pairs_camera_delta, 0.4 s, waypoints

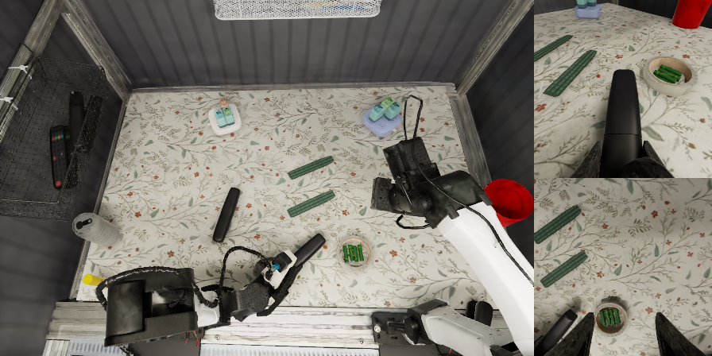R 280 43 715, 9 6 99, 99 14 -9, 55. L 66 221 809, 73 -40 56, 65 65 -38, 34. Camera 868, -6 -43 -90

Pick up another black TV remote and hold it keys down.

R: position x=-40 y=+6 z=-9 rotation rx=+8.7 ry=-15.2 rz=-14.5 grip=+1 | L: position x=-17 y=-34 z=-33 rotation rx=+3.1 ry=+8.2 rz=+15.4 grip=-34
